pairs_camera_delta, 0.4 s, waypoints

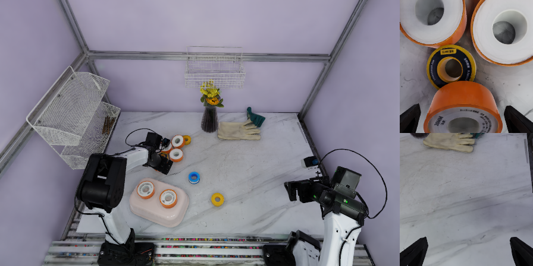R 371 186 748, -11 -7 99, 99 -12 10, 95. L -197 152 986, 5 33 94, 90 39 -18, 95. Camera 880, 0 -65 -76

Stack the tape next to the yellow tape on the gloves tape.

R: position x=+0 y=+0 z=+0 rotation rx=+0.1 ry=-0.1 rz=+0.0 grip=+1 | L: position x=+0 y=+1 z=+0 rotation rx=-0.2 ry=+0.0 rz=+0.1 grip=-3
